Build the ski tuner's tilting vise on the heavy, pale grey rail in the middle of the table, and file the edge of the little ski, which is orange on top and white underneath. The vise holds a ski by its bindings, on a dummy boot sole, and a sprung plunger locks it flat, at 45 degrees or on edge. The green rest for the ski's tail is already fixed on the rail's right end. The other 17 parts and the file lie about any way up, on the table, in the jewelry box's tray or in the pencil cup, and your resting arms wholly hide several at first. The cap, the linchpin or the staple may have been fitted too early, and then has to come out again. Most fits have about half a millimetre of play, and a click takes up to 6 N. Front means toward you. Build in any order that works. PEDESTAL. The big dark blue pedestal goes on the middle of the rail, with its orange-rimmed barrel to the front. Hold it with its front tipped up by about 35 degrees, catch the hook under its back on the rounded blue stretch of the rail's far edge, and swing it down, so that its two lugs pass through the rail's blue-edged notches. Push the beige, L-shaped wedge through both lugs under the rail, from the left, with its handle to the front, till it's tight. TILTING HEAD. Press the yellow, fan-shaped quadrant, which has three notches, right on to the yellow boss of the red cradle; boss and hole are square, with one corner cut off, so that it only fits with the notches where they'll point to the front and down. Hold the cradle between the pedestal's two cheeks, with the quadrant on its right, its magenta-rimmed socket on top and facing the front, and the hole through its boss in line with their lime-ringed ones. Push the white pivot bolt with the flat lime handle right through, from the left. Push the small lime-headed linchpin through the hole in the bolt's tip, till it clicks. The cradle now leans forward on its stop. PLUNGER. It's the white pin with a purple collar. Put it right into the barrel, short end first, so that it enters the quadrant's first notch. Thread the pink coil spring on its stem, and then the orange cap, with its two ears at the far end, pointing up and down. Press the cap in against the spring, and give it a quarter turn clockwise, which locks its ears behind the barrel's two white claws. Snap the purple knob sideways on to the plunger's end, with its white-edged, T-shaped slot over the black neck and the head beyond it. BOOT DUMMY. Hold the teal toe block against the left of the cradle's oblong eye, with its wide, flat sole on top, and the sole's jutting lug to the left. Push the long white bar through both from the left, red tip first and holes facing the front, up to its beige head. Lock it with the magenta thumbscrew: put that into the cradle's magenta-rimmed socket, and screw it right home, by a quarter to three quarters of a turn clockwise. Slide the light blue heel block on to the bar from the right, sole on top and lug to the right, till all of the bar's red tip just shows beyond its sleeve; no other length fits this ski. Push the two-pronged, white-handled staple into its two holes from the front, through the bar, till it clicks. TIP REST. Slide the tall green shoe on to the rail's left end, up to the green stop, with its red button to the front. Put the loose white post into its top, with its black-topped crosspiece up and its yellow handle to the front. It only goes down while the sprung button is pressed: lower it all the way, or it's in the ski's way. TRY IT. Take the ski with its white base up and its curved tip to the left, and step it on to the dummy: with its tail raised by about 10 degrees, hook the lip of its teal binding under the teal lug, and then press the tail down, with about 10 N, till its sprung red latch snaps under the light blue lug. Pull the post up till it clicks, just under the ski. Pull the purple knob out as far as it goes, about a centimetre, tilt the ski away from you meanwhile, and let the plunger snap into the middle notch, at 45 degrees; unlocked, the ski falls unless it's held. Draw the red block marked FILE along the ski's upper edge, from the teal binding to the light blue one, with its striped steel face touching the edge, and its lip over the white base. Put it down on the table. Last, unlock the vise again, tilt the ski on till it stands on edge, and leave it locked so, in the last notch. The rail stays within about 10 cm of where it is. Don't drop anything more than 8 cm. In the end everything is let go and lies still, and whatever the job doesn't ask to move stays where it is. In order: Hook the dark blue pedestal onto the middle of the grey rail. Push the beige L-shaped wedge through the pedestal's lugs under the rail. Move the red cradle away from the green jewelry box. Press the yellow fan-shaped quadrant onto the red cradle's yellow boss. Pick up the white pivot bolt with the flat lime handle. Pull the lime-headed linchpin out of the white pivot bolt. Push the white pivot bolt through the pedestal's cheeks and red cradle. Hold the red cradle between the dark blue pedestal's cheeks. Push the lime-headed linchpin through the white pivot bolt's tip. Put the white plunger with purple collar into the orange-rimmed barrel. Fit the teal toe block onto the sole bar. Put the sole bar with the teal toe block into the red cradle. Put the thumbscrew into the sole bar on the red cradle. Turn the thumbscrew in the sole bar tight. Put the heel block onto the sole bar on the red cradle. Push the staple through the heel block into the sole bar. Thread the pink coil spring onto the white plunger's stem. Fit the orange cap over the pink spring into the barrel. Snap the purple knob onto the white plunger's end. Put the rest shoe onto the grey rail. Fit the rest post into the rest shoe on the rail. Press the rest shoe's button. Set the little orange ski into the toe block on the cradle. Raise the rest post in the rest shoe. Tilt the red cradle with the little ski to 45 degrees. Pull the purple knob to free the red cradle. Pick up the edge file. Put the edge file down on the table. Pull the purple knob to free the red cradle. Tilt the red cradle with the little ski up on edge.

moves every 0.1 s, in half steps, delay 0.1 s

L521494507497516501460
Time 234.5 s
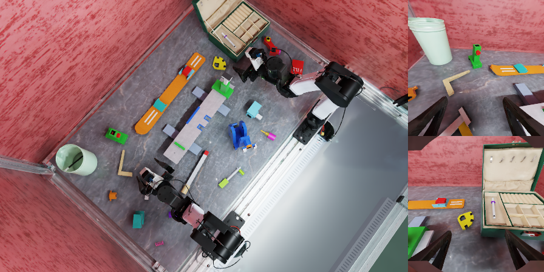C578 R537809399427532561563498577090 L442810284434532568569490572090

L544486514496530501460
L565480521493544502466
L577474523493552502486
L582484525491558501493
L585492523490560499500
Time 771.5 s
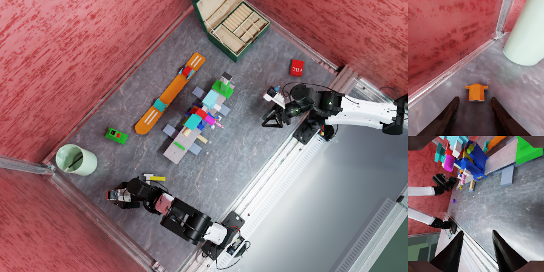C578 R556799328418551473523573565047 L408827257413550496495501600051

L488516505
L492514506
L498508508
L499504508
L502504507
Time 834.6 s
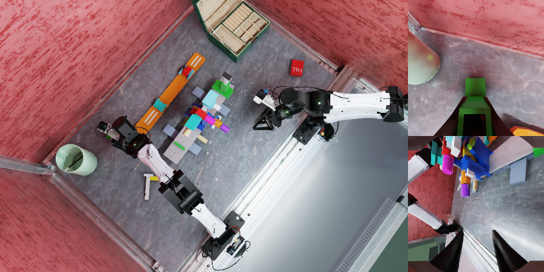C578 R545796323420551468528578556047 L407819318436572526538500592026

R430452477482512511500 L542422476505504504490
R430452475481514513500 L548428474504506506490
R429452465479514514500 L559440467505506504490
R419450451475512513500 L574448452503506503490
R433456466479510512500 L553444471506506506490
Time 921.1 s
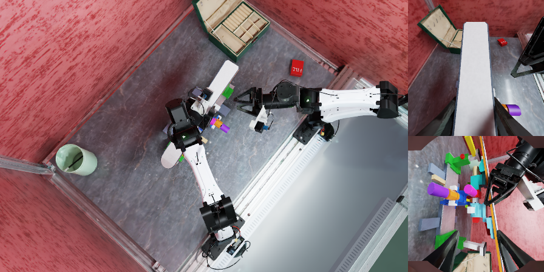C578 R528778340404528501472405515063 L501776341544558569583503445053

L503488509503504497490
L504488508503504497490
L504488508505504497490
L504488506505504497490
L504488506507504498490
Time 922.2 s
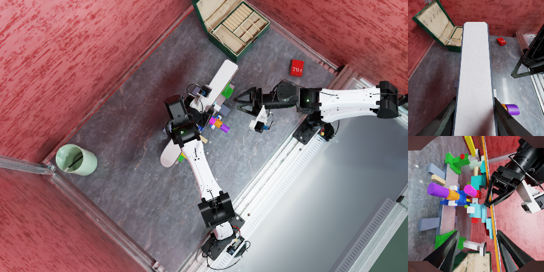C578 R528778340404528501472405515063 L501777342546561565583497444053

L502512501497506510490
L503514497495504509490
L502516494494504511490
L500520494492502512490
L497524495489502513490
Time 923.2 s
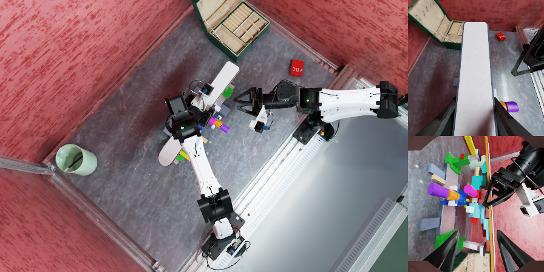C578 R528778340404528501472405515063 L501778342545565561581498442053

L474578471468492513490
L472586468465490512490
L472592464462490513490
L471596461462490513490
L471600459460490512490
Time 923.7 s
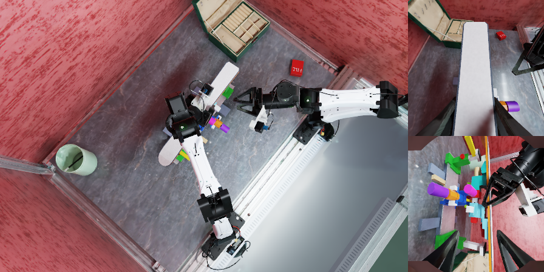C578 R528778340404528501472405515063 L501778342545566560581498442053

L470604457458490514490
L472598457458490512490
L471602453456490511490
L471604453456490511490
L471602453456490511490
L470602455458490512490
L470602455458490512490
L470602455458490512490
L471602453456490511490
L471602453456490511490
L471602453456490511490
L470602455458490512490
L487558475475494507490
L502512492489498503490
L510478501504502501490
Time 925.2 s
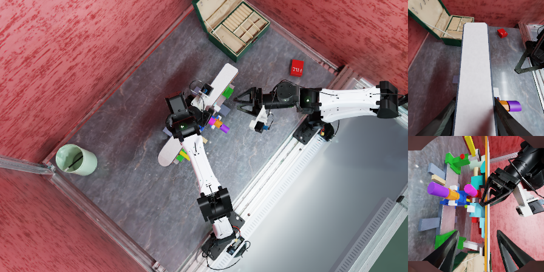C578 R528778340404528501472405515063 L501780342544568559582497443053

L516444509521508499490
L514446509521508500490
L514446509521506500490
L515448507521506500490
L515448507521506500490
L515448507521508500490
L515448507521508500490
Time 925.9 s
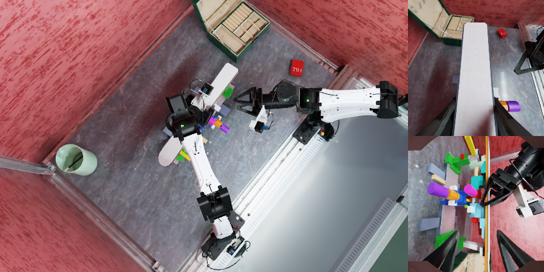C578 R528778340404528501472405515063 L501780342544568559582497443053

L515448507521508500490
L515448507521508500490
L516430509527508500490
L520414511534510500490
L520414511534510500490
L520414511534510500490
L520416511534510500490
L520416511534510500490
L520414511534510500490
L520416511534510500490
L520416511534512500490
L520416511534510500490
L514432509525508500520
L509446505521506500520
L505458504516504501517
L487486489501496504500
L473510481489490507500
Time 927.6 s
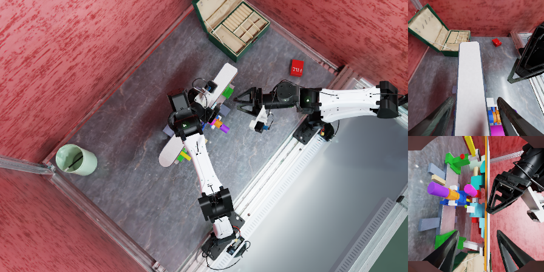C578 R528778340404528501472405515063 L505774345550560563578500437071

L469520479485488508500
L469528478482486509500
L468534477480486508500
L466538476479486508500
L464544476476484509500
L464548476474484508500
L466548476476484509500
L464548476476484509500
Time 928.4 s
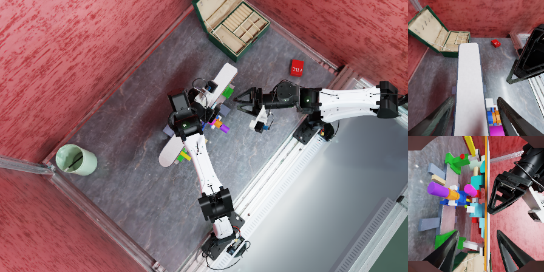C578 R528778340404528501472405515063 L505774345551560562578499437071

L465546478476486509500
L463546478476486509500
L463546478476486509500
L465544478478486510500
L468540481480486508500
L471532484485488508500
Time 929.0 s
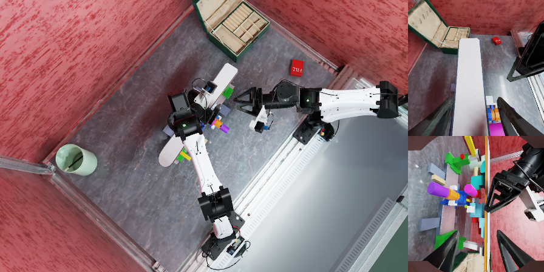C578 R528778340404528501472405515063 L504777343548564560580497440071

L480526489489492507500
L490520493492496504500
L497512495
L501506498
hold
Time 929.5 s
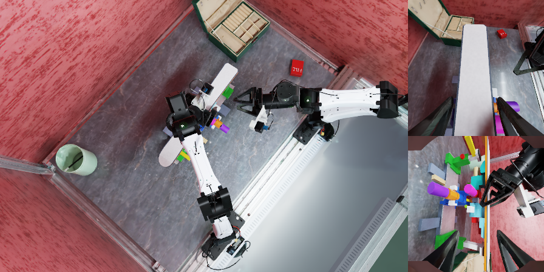C578 R528778340404528501472405515063 L501780342544568559582496443071

hold
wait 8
L490474484
L477450467502498501500
L474416452508486501500
L479382443516476503500
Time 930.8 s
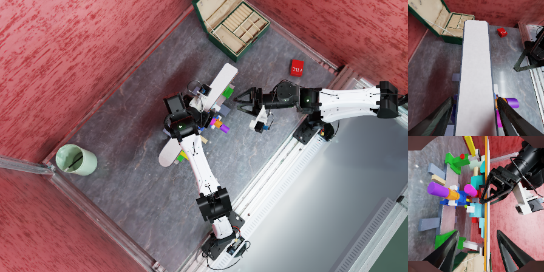C578 R528778340404528501472405515063 L497779339543569559583495445071

L496374436526468504500
L504378436529460507500
L495408444531452508500
L484428459533448509500
L476446465534444507500
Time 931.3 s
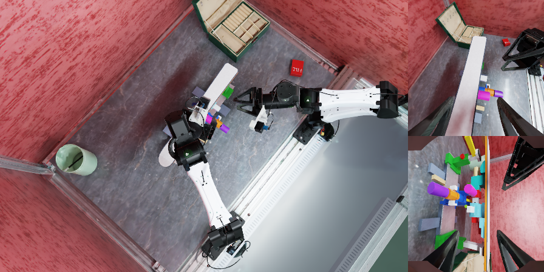C578 R528778340404528501472405515063 L497764325527561574593503464071

L474446469535442507500
L474444469539442508500
L471442467541442509500
L469448467543440510500
L466454464543440510500
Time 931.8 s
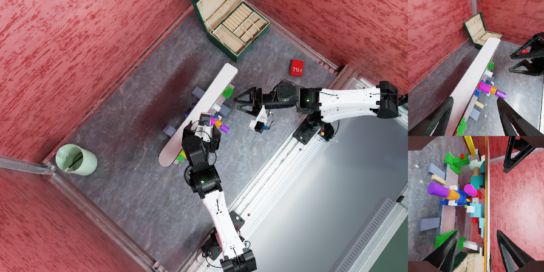C578 R528778340404528501472405515063 L496764316500551586599509494071

L466462462543438510500
L463464459544438508500
L462468456546438508500
L458472453546436508500
L459480451548434507500
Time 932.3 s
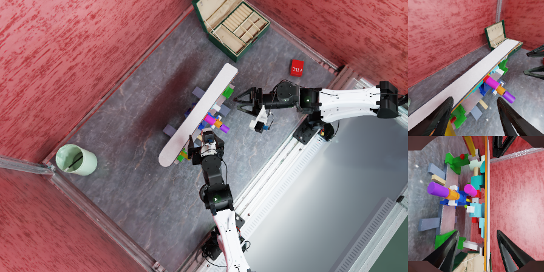C578 R528778340404528501472405515063 L495770307472538588596513525071

L458484449548434507500
L456492446551434506500
L455494444553432506500
L459502445553434505500
L462504448551438504500
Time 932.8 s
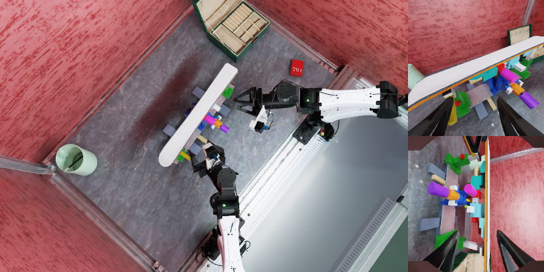C578 R528778340404528501472405515063 L493782299444522580583514554071

L464496455547446503500
L469490459544456501500
L474486462542464499500
L480498464532470498500
L485502470526474498500
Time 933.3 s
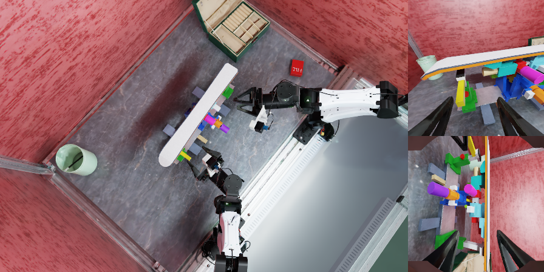C578 R528778340404528501472405515063 L489790294428510568569509572071

L488488477528480497500
L490482480528482497500
L492484480524484497500
L493486481522486497500
L493490481520488496500
